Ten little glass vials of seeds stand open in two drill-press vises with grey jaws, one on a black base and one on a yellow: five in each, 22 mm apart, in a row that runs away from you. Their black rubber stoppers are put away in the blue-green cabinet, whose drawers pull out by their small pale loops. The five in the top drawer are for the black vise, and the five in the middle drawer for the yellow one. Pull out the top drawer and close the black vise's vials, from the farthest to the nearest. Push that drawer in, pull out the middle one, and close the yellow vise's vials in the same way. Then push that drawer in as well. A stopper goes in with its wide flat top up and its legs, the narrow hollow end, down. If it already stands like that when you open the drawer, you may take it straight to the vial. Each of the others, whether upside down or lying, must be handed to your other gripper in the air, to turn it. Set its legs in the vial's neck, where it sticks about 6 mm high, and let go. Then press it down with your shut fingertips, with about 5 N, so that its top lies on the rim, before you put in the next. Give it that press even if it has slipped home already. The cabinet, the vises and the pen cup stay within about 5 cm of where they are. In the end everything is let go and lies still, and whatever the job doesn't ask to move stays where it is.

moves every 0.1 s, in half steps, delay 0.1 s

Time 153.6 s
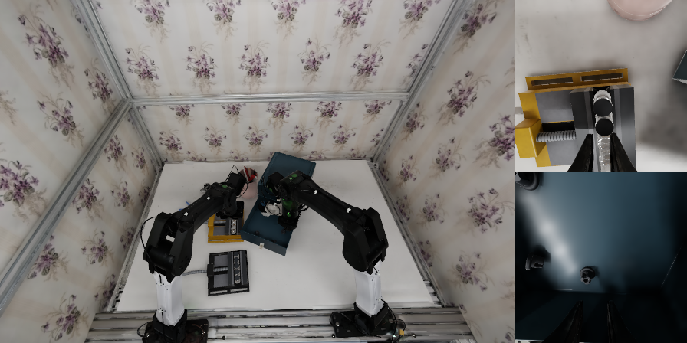C548 R527696355504600499535500594024 L467708373499597525600503492017

R565496493502476501500 L492326417551536480512
R570500491499474497500 L490338388560548475512
R575502486498472495500 L495356387565554475506
R575504486496470494500 L500374394567558474509
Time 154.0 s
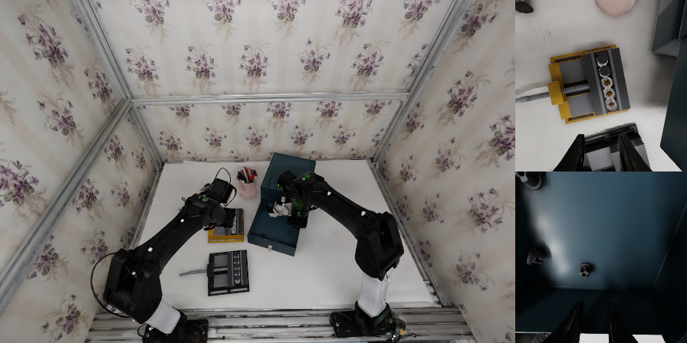C548 R534694355501600502525498597024 L462687355513589543597498475034

R577506485497470492500 L503382393567560474506
R579508486495470491500 L506390406564556477500
R579508486495470491500 L507396417558552478500
R577508487495470491500 L510416441548542482500
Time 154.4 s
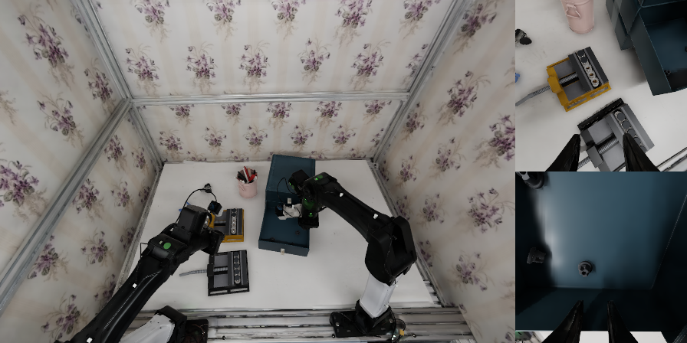C548 R542694355500600503511497599024 L461674337536573558587497450040

R572510487495472491500 L506438454534532487500
R563510487495476491500 L506458472524522491500
R557510487495480491500 L506468487519514493500
R549510485493484490500 L506474496516508494500
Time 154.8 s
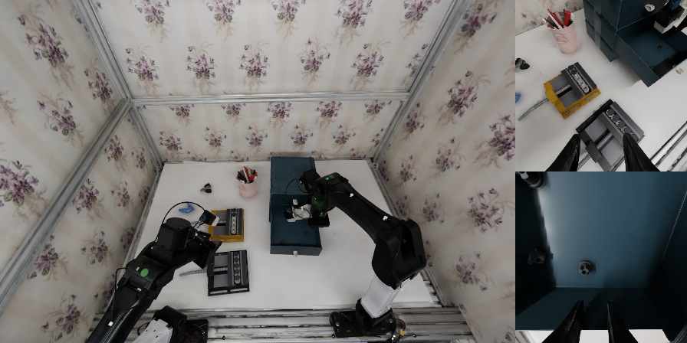C548 R549694355500600504500496600024 L462669331545566560580499440040

R544510485493488490500 L504472500516506494500
R538510484493492492500 L504468502517504492500
R534510483493496492500 L504468502517504492500
R532510484494498493500 L503472503516502494500
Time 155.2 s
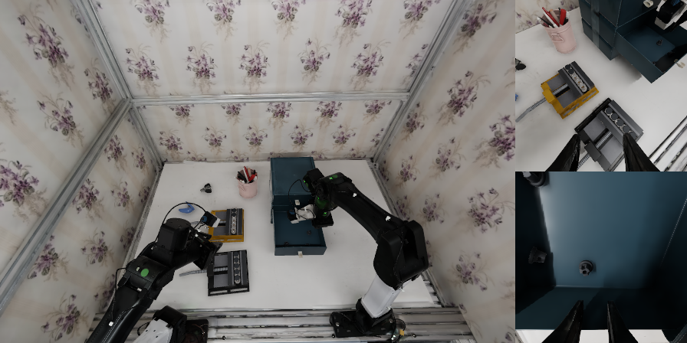C548 R551694356500600504494496600024 L462669330546566559579499439040

R530510483494500493500 L504476506513502495500
R530510483494502493500 L503484508508500497500
R528510482493502492500 L502492505
R525508485493502492500 L500498504
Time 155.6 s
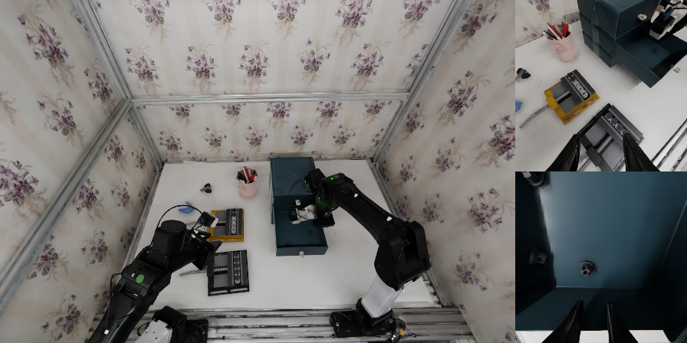C548 R552694355501600504494496600024 L462665331548561563579502438040

R517506488494500493500
R511504490495500496500
R509502491
R504500495
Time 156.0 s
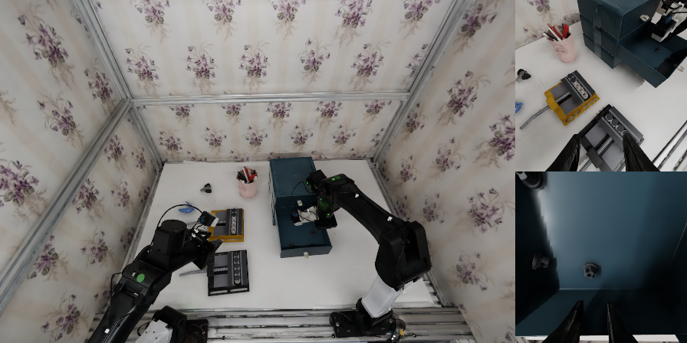C548 R554695354503600502493498600024 L462665331548561563579501438040

R502500496
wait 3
R479504493500492500500
R454508490500484500500
R456514491498484499500
R460520497497488501500
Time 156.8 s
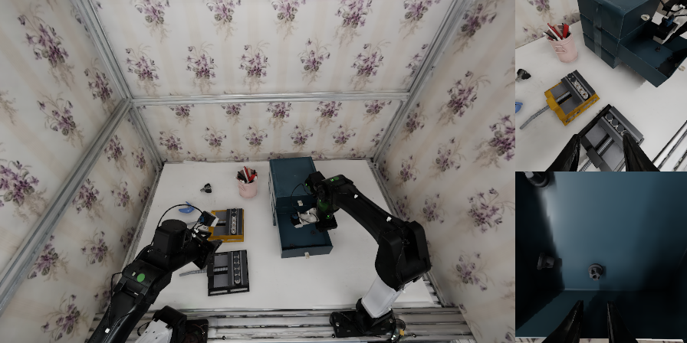C548 R553695352507600500489500599024 L462665331548561563579501438040

R468528507496494505500
R473536512494498504500
R472534513494498504500
R472530513496498505500
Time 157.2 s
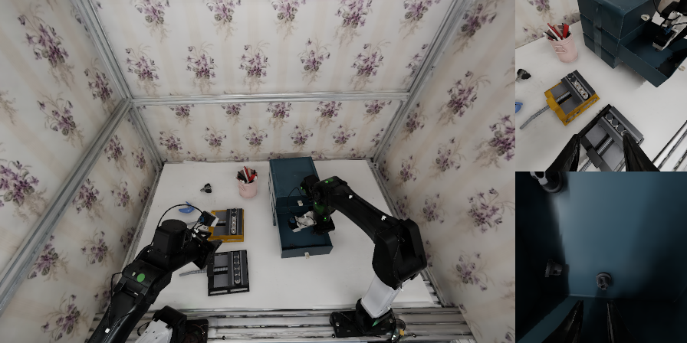C548 R553698351509599496488505599024 L462665331548561563579501438040

R470522513499498506500
R469518514500498509500
R469516514500498509500
R469516514500498509500
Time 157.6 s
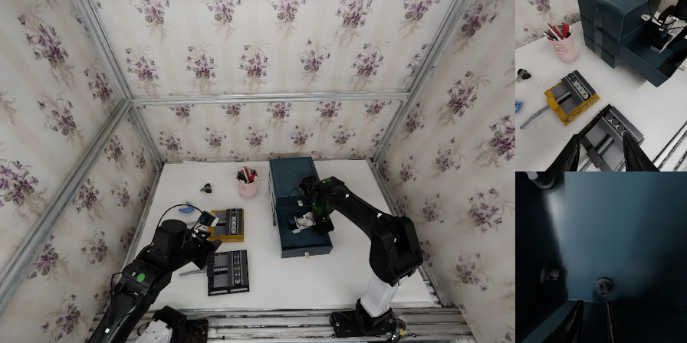C548 R553700351510599495488507599024 L462665331548561563579502438040

R469514514502498510500
R469512514502498510500
R469512514502498510500
R471510515503498508500
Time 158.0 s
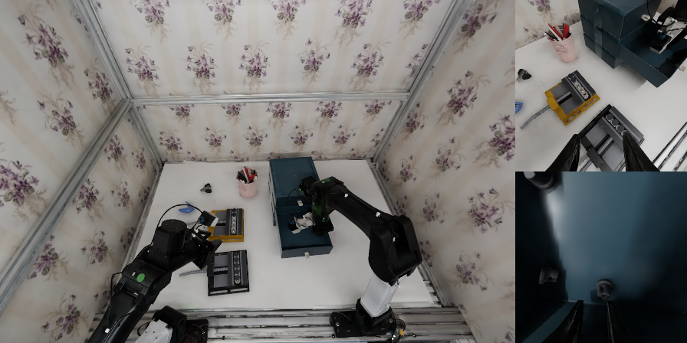C548 R553701351511599494488508599024 L462665331548561563579502438040

R474506514505498509500
R479498512505498509500
R487494509504500506500
R488494508504500506500
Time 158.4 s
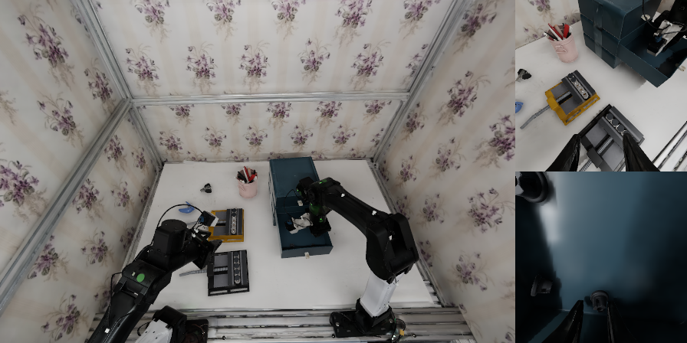C548 R550702352508600494487507599024 L462665331548561563579502438040

R494496504
hold
R503498499
R503498497
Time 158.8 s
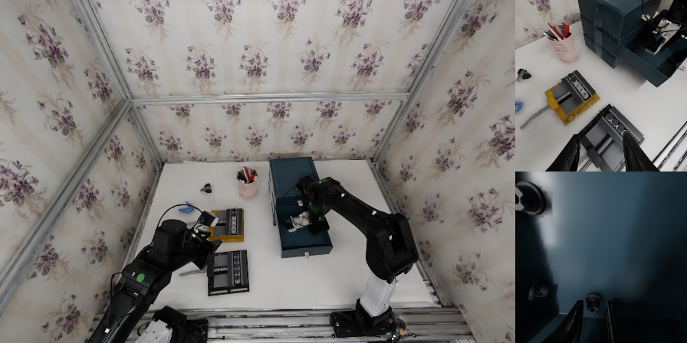C548 R549702352506600495487506599024 L462665331548561563579502438040

R503498497
R503498497
R503498497
R503498497
R503498499
R503498497
R503498499
R503498499
R503498497
R503498499
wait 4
R502498501500500500485
R500498500500500500485
R500498500500500500492
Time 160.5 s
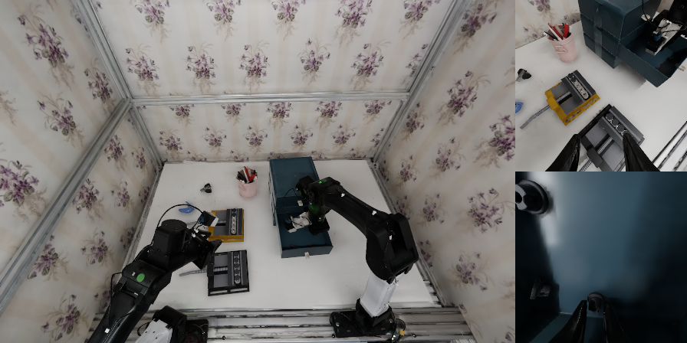C548 R549702352507600495487506599011 L462665331548561563579502438040

hold
hold
hold
R499500502502500501489
R499500502500500500489
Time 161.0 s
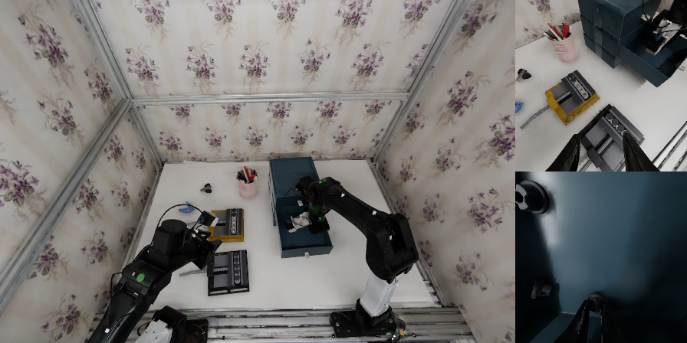C548 R549702352507600495487506599011 L462665331548561563579502438040

R500500500500500500490
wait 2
R500484500
R500468500
R500434500
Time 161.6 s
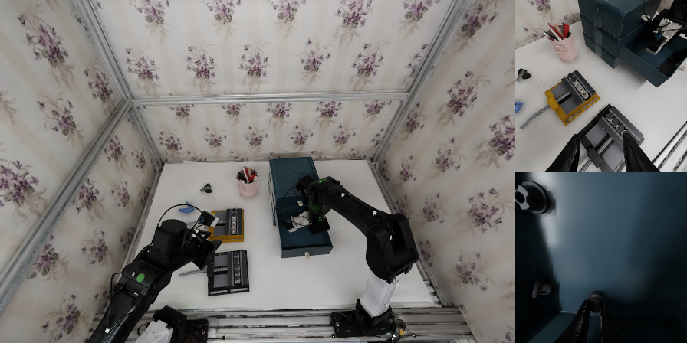C548 R549700353506600495487506599011 L462665331548561563579502438040

R502412496
R486388469493512515490
R469376444485526528490
R446390411470542550490
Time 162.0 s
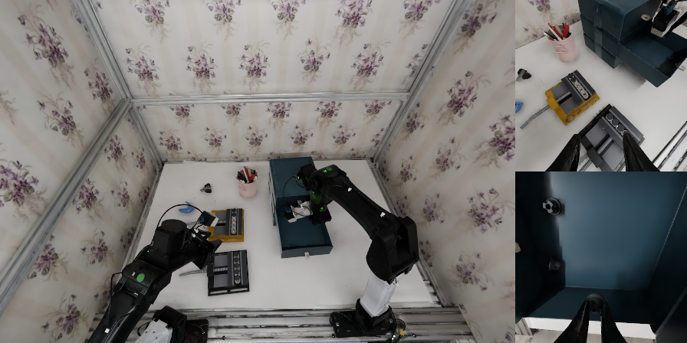C548 R547683354501600499491502600011 L462665331548561563579502439040

R425406395461554570490
R413434387442560577490
R406446393428564579490
R404456403408568574490
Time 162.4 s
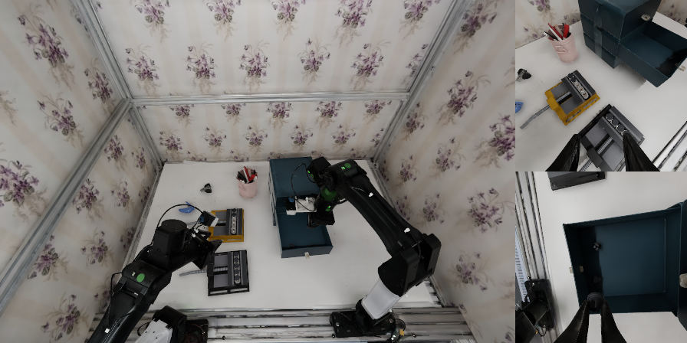C548 R537670339467593486513519597011 L462665331548561563579502439040

R402458411395570570490
R402452415389574568490 L508496493503508493500
R403442420388578567490 L515494487506514487500
R410436437409572564490 L530490474513530473500
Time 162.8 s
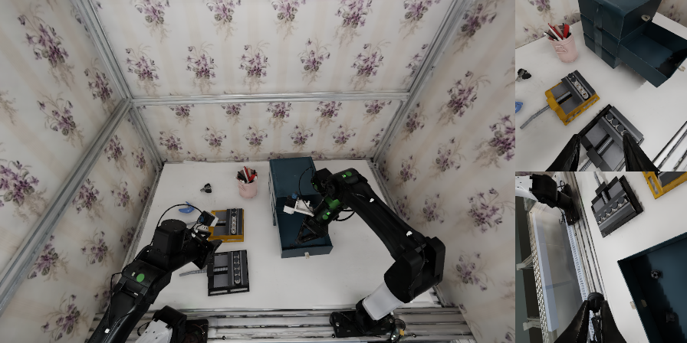C548 R525668324434566464532568566011 L462665331549560563579500438040

R415432454429564562490 L544490463517542464500
R424434469447552557490 L561486449522560448500
R431440483456544552490 L579474438528576438500
R434440491460542552490 L586468432532586431500
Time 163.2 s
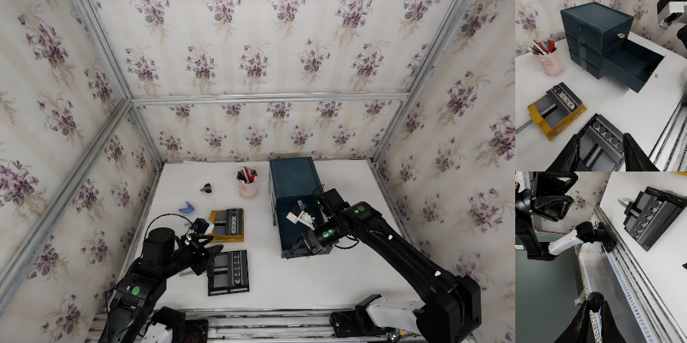C548 R516663313412539473531590531011 L467664326571542557566491425040

R432440491461542550490 L588458424535590428500
R430434481460544552490 L578448426535582433509
R427426473460550554490 L565442431536572442509
R435424479465550552490 L556440436534560450505
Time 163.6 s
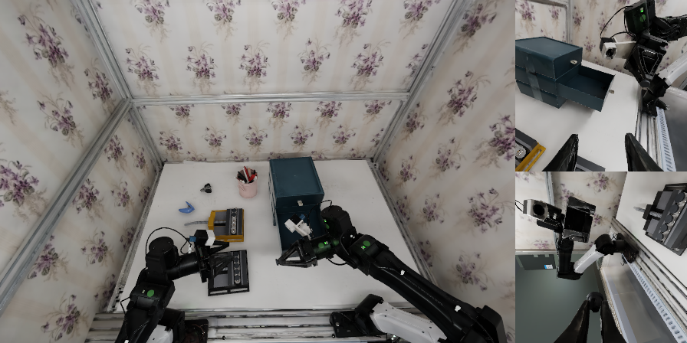C548 R508662307405524481522597511011 L478662318595509530531485406048

R446420493470548550490 L552444440532554455500
R468424521481540542490 L552452445527546460500
R484438539492532532490 L551454446527540462500
R494458537501522522490 L561454449524530467500
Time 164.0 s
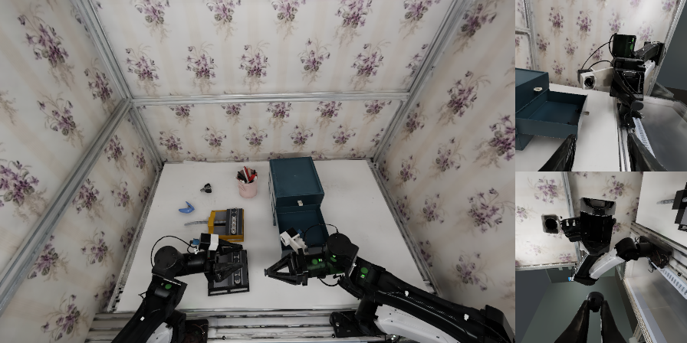C548 R502655303401508494508599494011 L488658313599490506505488401048

R498474523504514515490 L567450456524520471500
R500484515505508513490 L558452470519506478500
R499486511506506511490 L551456490515496483500
R498486508507504510490 L535472505509490489500
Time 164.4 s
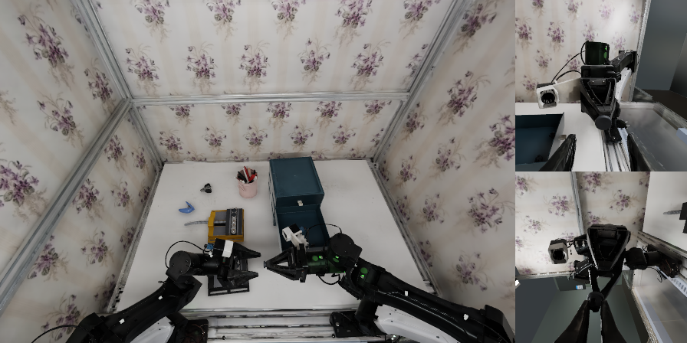C548 R502654305400505498505600492011 L499653306598481493491495401048

R498484504507502508490 L524488511504490495500
R498486504506500507490 L513498510503492499500
R499492502505500504490 L507502508
L506506505
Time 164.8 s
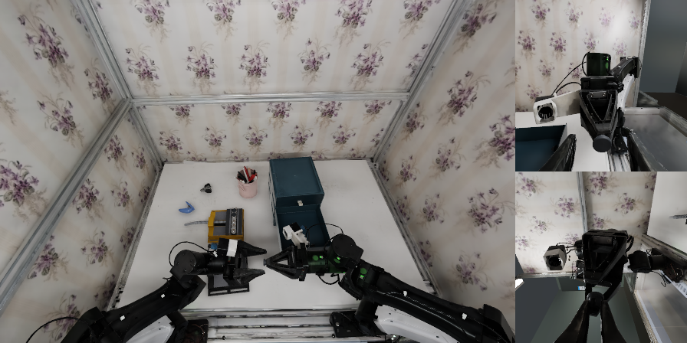C548 R501652306400501500501600495011 L501651307597478495494497400048

L505508503
R501504498 L506506501
R501504498 L506506501
R501504498 L504506500
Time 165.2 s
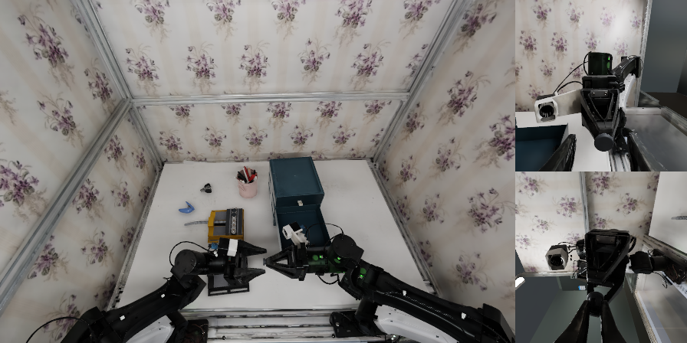C548 R501652306400501500501600495011 L501651307598479496495497400048

L502504501
hold
hold
hold
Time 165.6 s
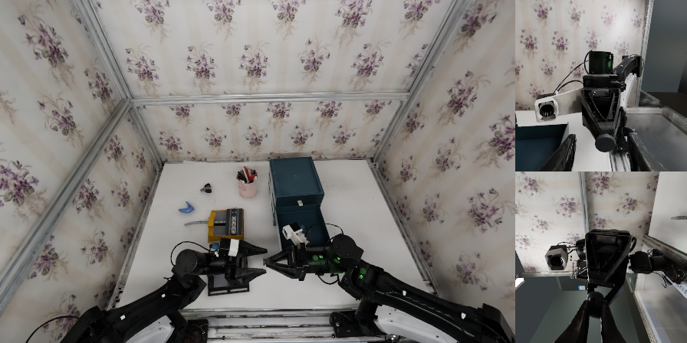C548 R501652306400501500501600496011 L502651308598479496496497400048

R501502498501500498506 L501500498500500500465
L501500498500500500465
L500500500500500500481
hold
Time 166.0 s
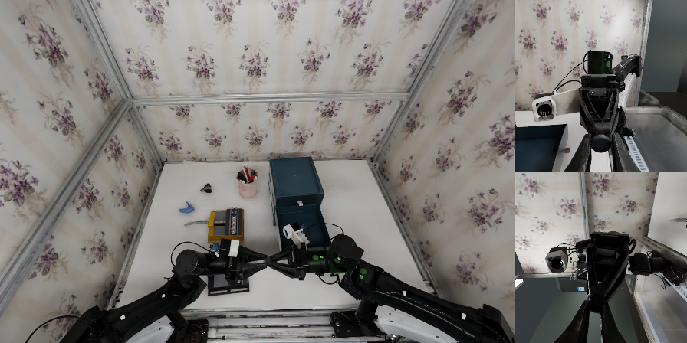C548 R502652306400501501501600496011 L502651307598479496495497400018

hold
hold
R499500497498498499514 L499500502500498500506
R500500500498498499514
R498500499498498499510
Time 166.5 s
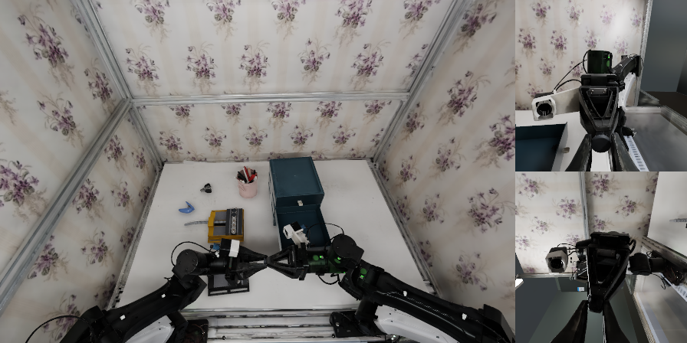C548 R502652306400502501502600496023 L502652308598479496496497400017

hold
R498496499
R499496502
R514496502 L483502499
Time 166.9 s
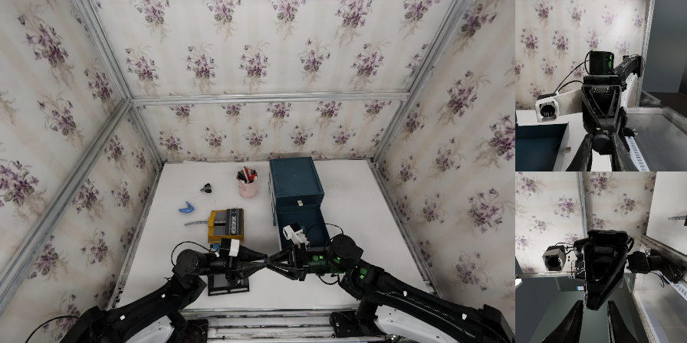C548 R502653305400502500502600496024 L502651308598479497496497400016

R530496501 L467508500
R551498499516490499500 L448522513493496506500
R562504495529476494500 L434538523484492515500
R556518488549456485500 L441552541473484529500
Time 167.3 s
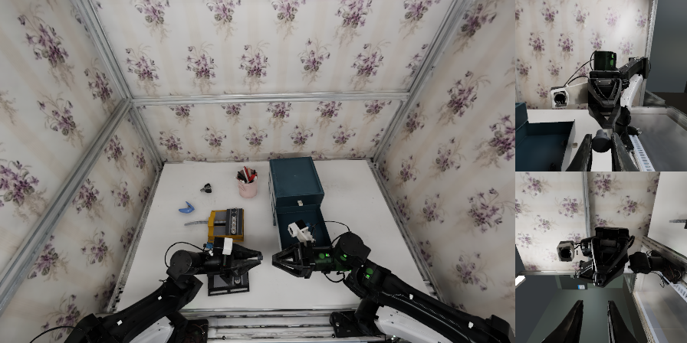C548 R508650308400501499501600502024 L495652312598480503503498400016

R548520478563440478500 L452566557459478541500
R537508467566434482500 L465584576444468554490
R534512460558436485500 L468592593437458561490
R534526456548442487500 L466606603428448570486
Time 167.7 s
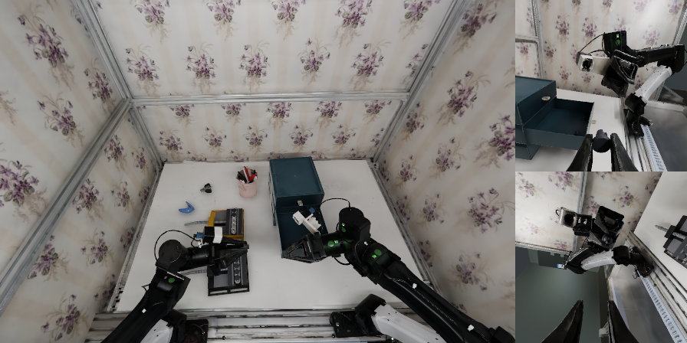C548 R513651310403516479509594532024 L487655323598499522522486403015

R535526457545448488500 L461624608421440576486
R538522460552446489500 L455634607417434579486
R542518462557442487500 L449632602421432580490
R550518464584432486500 L446624598425430582490
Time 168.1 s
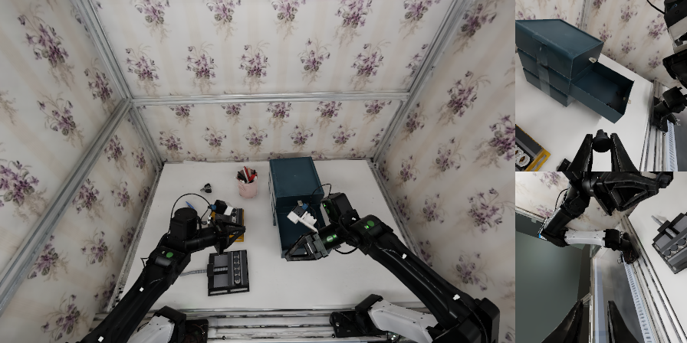C548 R515653309411528465505584553024 L483669343579544543559467426015

R557520467610422487500 L446606594430432580490
R563526474629416483500 L440602596432428581490
R567534483640414479500 L434608595430426580490
R565546502628414471500 L434616586435428574490
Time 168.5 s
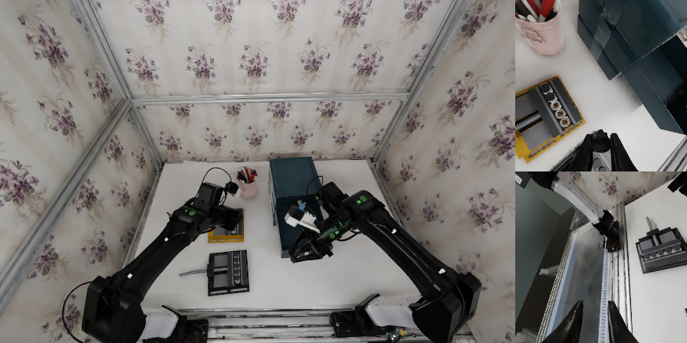C548 R520654310424553464486542590024 L477682362539582542589479459015

R561560521609422460500 L433620575440434569490
R550578563583428450500 L445616534455452550490
R540592595564434443500 L459606503470468532490
R531608620549440446500 L470580479483482518490
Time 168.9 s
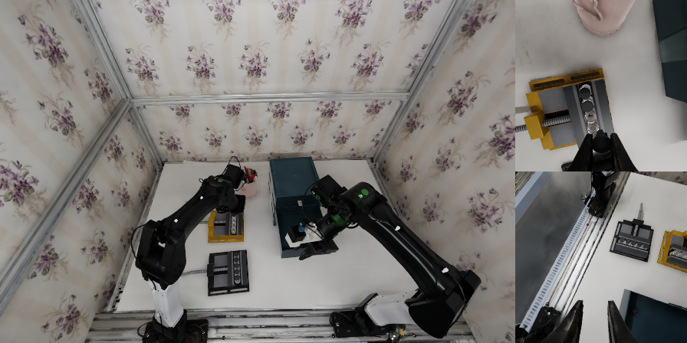C548 R524661319447581476457499590024 L471699374506596527599498486015

R527612623541444449500 L482558483490488508490
R525616604539452463500 L492544490494492504490
R518618590538460476500 L496534494495494502490
R518614552525474485500 L498530495495494502490
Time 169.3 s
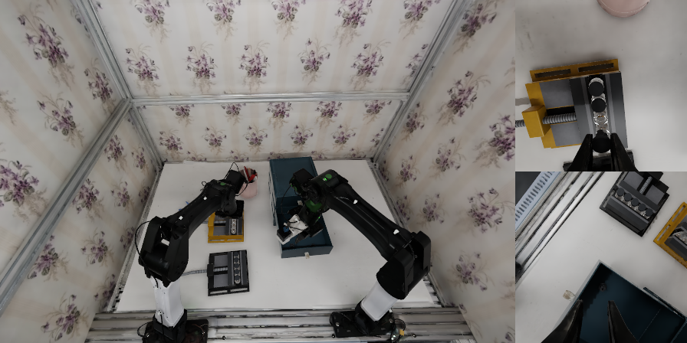C548 R525680336470594483435493576024 L469703372503597526599500488015

R515610529514486489500 L499528493495496502490
R510586516506494492500 L498528490492496503490
R508564510503498495500 L496528489492496503490
R508538506 L498526490492496503490
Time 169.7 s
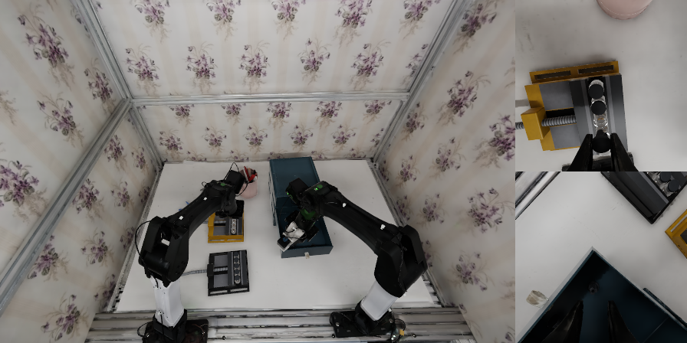C548 R526693340473596489431489571024 L469704373503597526599500489015

R510526498496500494500 L498518490495498502490
R514518493493500492500 L501508494
R517518488491500491500
R517518486491502491500
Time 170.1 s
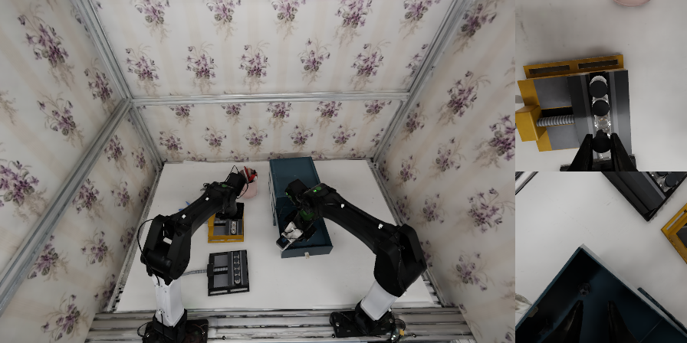C548 R525694342472595491430486570024 L469706371501597523600501490015

R517516486491502491500
R516514485491502491500
R513512486490502493500
R510506487494502495500
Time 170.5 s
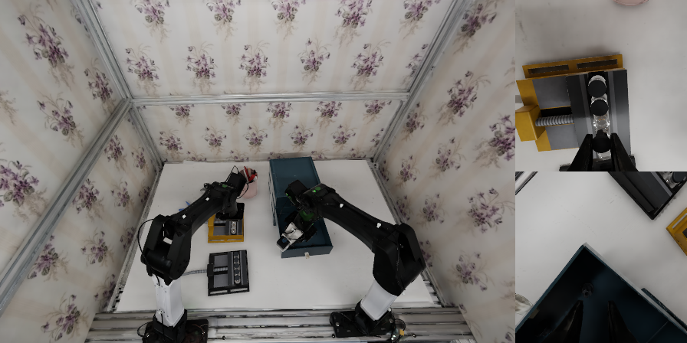C548 R526696341474596489430489571024 L469706371501597523600501490015

R507502490
R504500495
hold
hold
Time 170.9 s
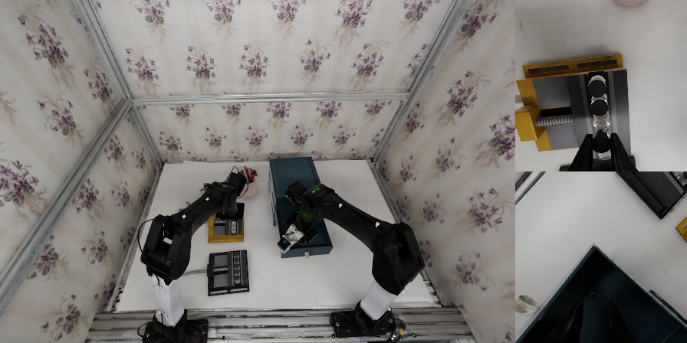C548 R527697340476596487430492571024 L469706371501597523600501490015

hold
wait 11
R498504499498498499500 L499502502500498500508
R498512499496498498500 L498504504
R498520499493498497500 L499508502497500501500
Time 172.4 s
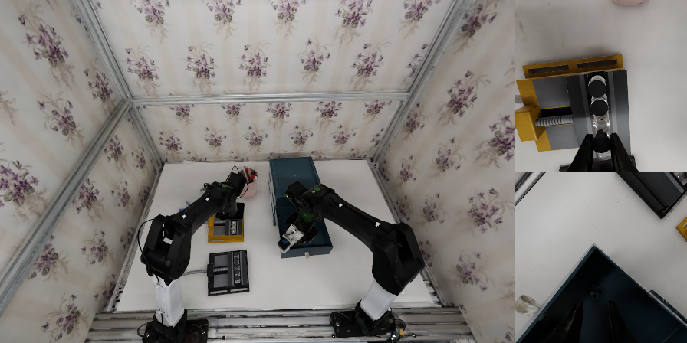C548 R527697340476596487430492571024 L469706371501597523600501490016

R498528499492498494500 L499514502
R499530497490498493500 L499518502
R499530497490498493500 L499522502495500502500
R498524499491498496500 L498526499494498504500
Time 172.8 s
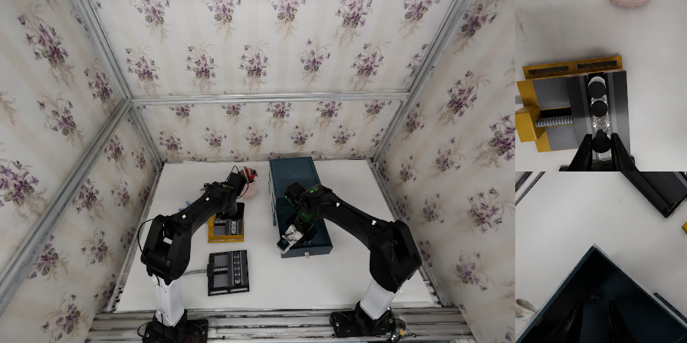C548 R527699340477596484430495572024 L469706372502597524600501490016

R498518499493498497500 L498530499492498503500
R498514499495498497500 L498532499492500503500
R498512499 L500534500492500503500
R498510499 L499528502495500502500
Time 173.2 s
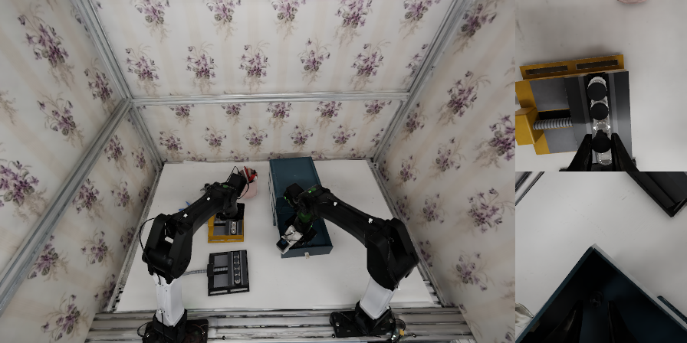C548 R527700340478596483430497572024 L469708372501597523600501490016

R498510499 L498526499492500503500
R498510499 L497522497492500503500
R498506499 L497520497493498501500
L497520497493498501500
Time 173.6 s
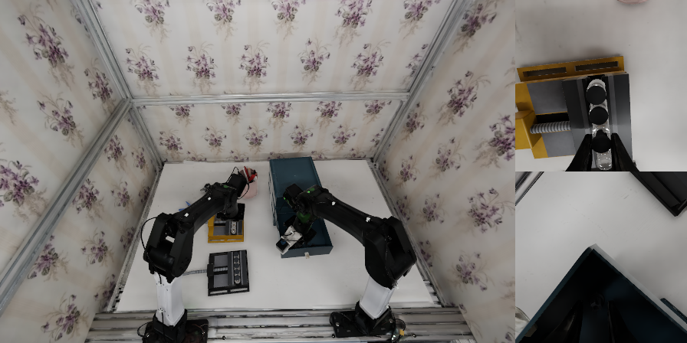C548 R527702340479596481430499572024 L469709372501597523600501490016

L497520497493500501500
L497518497495500502500
L500512496
L500510496
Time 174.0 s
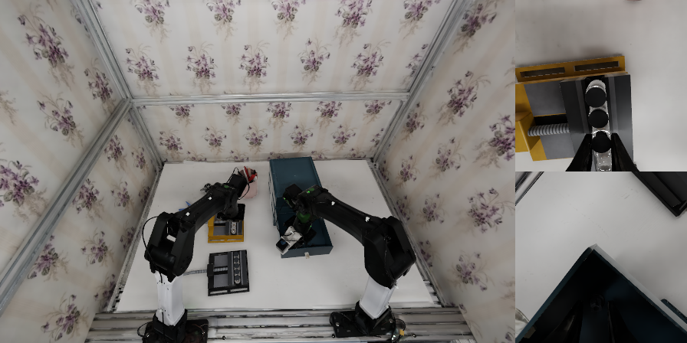C548 R527702340479596481430499571024 L469710372500598522600502490016

L498510495
L498510495
L498510495
L498510495
L498510495
L500510496
R497498501500500500484 L499506497497500501515
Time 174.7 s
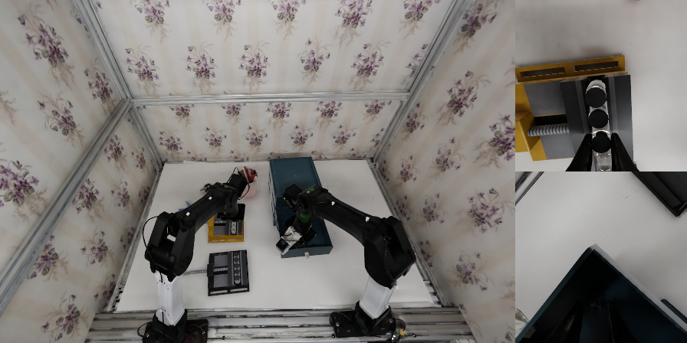C548 R527702340479596481430499571024 L469710372500598522600502490016

R498498499500500500484 L500502500500500500515
R500498500500500500483 L500494500503500499509
R501500498498502499489 L503476503506500496500
R501484498498502499490 L504450506514500493500
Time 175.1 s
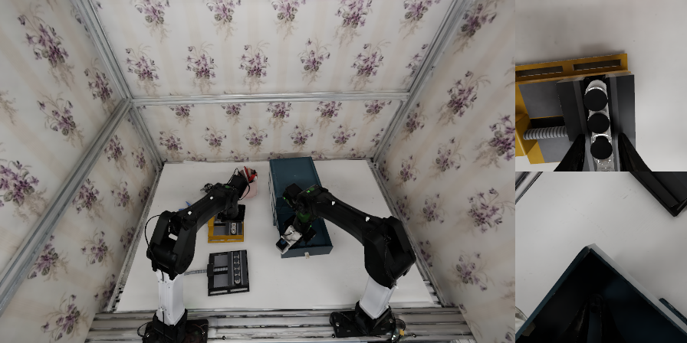C548 R527701340479596482430498571010 L469712372500598520600502490030

R501468498498500499490 L505422509520500490500
R501436498 L508416512525500489500
R503412495 L508412517527500488500
R494386480482516505490 L507430514522500490470
